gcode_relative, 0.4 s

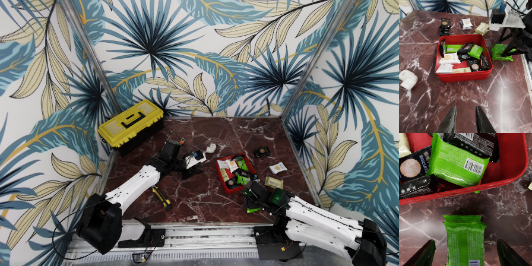R 149 -212 57, 40 0 -92, 9 -100 4, 73. L 251 42 173, 12 -83 -55, -99 -16 2, 22. Camera -109 70 895, 62 -3 -78, -2 -100 2

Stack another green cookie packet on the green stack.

T1 G91 G1 X30.6 Y4.0 Z39.8 A3.6 B11.4 C-5.2 S74.4
T2 G91 G1 X0.0 Y0.0 Z0.0 A0.0 B0.0 C0.0 S22.3
